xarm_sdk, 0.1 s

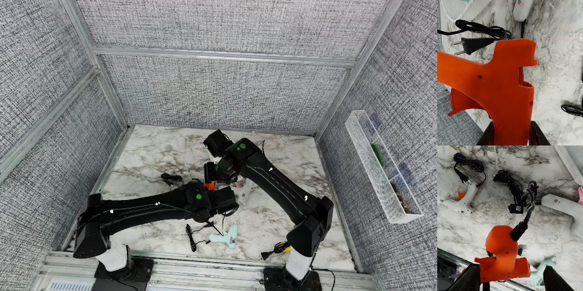R 275 -7 237, 21 29 -93, 24 -94 -24, 59. L 215 42 187, 58 13 -81, -76 -29 -59, 30. Camera -111 -30 879, 65 2 -76, 6 -100 2
right.set_servo_cartesian([274.8, -6.8, 236.9, -165.7, -15.3, 10.2])
right.set_gripper_position(562)
left.set_servo_cartesian([214.7, 42.2, 186.7, -143.9, -4.1, -72.2])
left.set_gripper_position(291)

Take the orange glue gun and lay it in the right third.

right.set_servo_cartesian([284.3, 3.7, 227.3, -164.0, -17.5, 9.2])
right.set_gripper_position(556)
left.set_gripper_position(0)
